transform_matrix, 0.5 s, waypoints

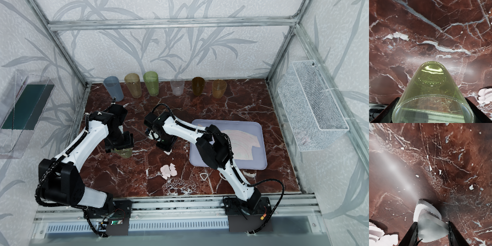R 282 45 32, -2 -1 -100, 88 -48 -1, 36. L 240 243 122, -1 0 -100, 22 -98 0, 72. Camera -132 -36 963, 51 0 -86, -2 -100 -1
right matrix: 0.480 0.877 -0.017 0.282 0.877 -0.480 -0.009 0.045 -0.016 -0.011 -1.000 0.032; gripper: 0.036
left matrix: 0.975 0.220 -0.011 0.240 0.220 -0.976 -0.002 0.243 -0.011 -0.001 -1.000 0.122; gripper: 0.072

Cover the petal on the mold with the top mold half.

right matrix: 0.487 0.873 -0.013 0.280 0.873 -0.487 -0.012 0.047 -0.017 -0.006 -1.000 0.027; gripper: 0.024
left matrix: 0.976 0.218 -0.013 0.241 0.218 -0.976 0.001 0.242 -0.012 -0.004 -1.000 0.122; gripper: 0.052
